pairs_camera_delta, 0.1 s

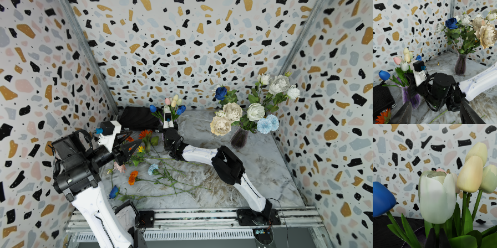R -108 -43 855, -14 -84 53, 99 -6 16, 3. L -186 49 542, 68 -45 58, 73 53 -44, 51. Camera 881, 1 -64 -76

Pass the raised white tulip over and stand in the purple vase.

R: position x=+1 y=+3 z=+3 rotation rx=-0.2 ry=+0.9 rz=-2.1 grip=-3 | L: position x=+0 y=+0 z=+0 rotation rx=-0.1 ry=+0.0 rz=+0.0 grip=+1
